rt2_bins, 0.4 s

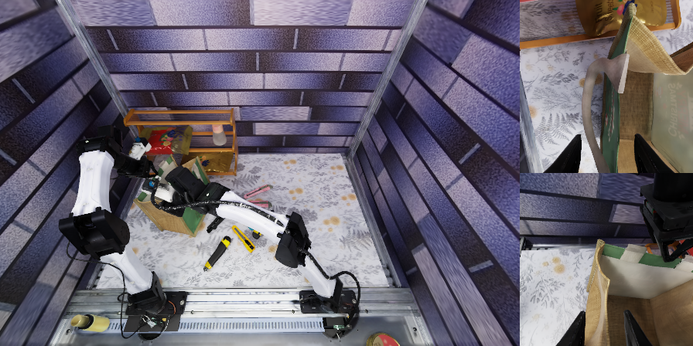R 258 264 273, 27 81 -52, 96 -19 21, 36. L 393 365 252, 38 -22 -90, -18 -97 16, 48. Camera -136 -59 880, 64 0 -76, -1 -100 0

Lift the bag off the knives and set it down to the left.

0 131 138 118 128 128 128 158 133 125 112 128 130 128 127
